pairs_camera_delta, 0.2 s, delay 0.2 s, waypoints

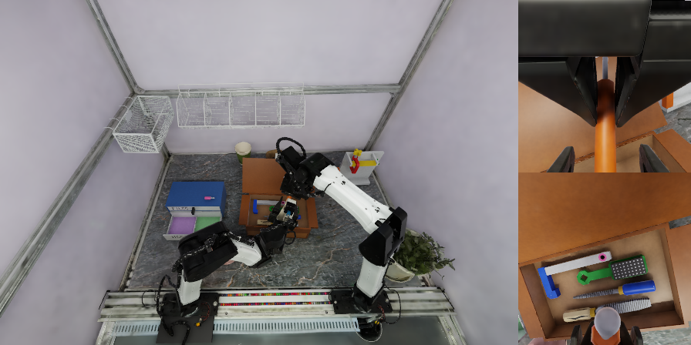R 123 78 807, -7 36 93, 93 35 -7, 15. L 110 116 814, 33 -76 57, 93 35 -7, 50. Camera 888, -1 -63 -77

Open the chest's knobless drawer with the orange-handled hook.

R: position x=+0 y=+0 z=+0 rotation rx=+0.6 ry=+0.3 rz=+0.0 grip=-15 | L: position x=+1 y=+2 z=+4 rotation rx=-0.3 ry=-0.1 rz=+0.3 grip=-1
